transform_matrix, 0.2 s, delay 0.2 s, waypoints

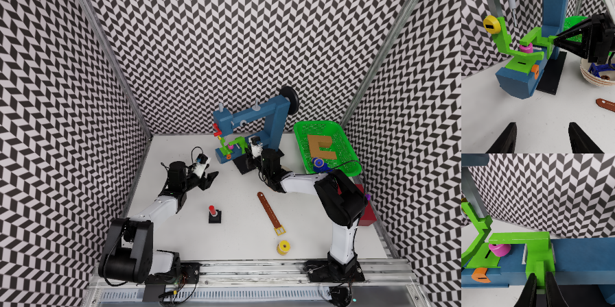R 475 -2 173, 87 44 -22, 45 -89 0, 12. L 365 163 171, 69 -64 -34, -68 -73 -1, 52. Camera -120 72 884, 63 1 -78, -1 -100 -2
right matrix: 0.196 0.450 0.871 0.475 0.095 -0.893 0.440 -0.002 0.976 -0.004 -0.218 0.173; gripper: 0.012
left matrix: 0.245 -0.680 0.691 0.365 -0.242 -0.733 -0.636 0.163 0.939 -0.011 -0.344 0.171; gripper: 0.052

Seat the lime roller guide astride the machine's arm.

right matrix: 0.231 0.455 0.860 0.470 0.117 -0.890 0.440 -0.004 0.966 -0.001 -0.259 0.153; gripper: 0.000
left matrix: 0.247 -0.680 0.691 0.365 -0.243 -0.733 -0.635 0.163 0.938 -0.011 -0.346 0.170; gripper: 0.053
